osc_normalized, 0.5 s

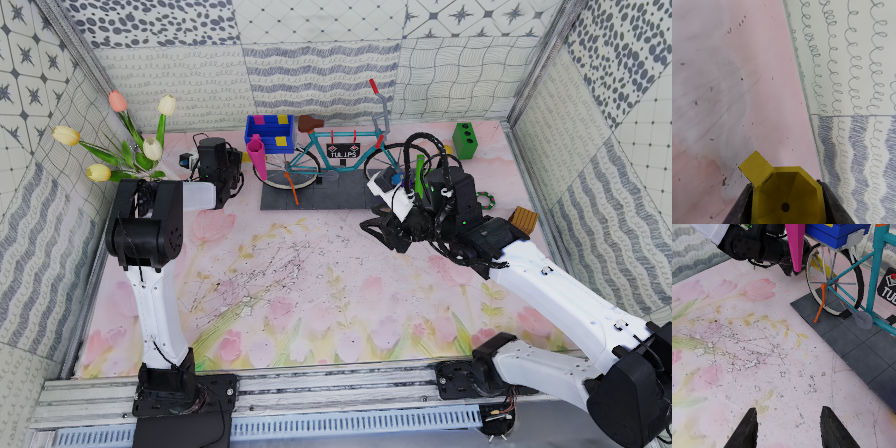R 272 -83 222, 46 73 -51, 82 -57 -9, 37. L 589 255 56, 86 0 -51, 49 -25 84, 36. Camera -117 2 858, 51 -2 -86, -5 -100 -1

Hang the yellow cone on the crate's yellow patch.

[-0.049, 0.330, -0.274, -0.109, 0.013, 0.361, 0.18, -0.331, 0.057, 0.086, 0.282, -0.112, 0.109, 1.00]
